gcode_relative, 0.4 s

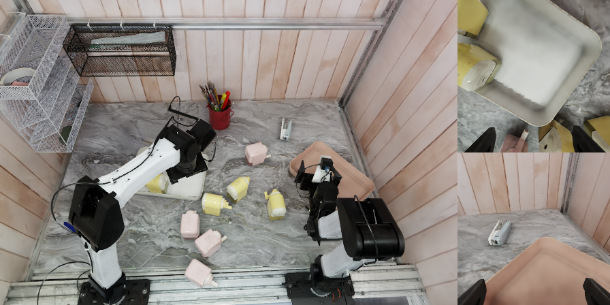R 355 -344 108, 97 -20 -14, -21 -98 -1, 94. L 328 95 135, 24 11 -96, 40 -92 0, 74. Camera -125 -12 932, 55 -3 -83, -4 -100 1

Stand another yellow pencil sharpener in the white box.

T2 G91 G1 X1.5 Y-57.8 Z4.5 A0.2 B1.9 C-28.4 S75.0
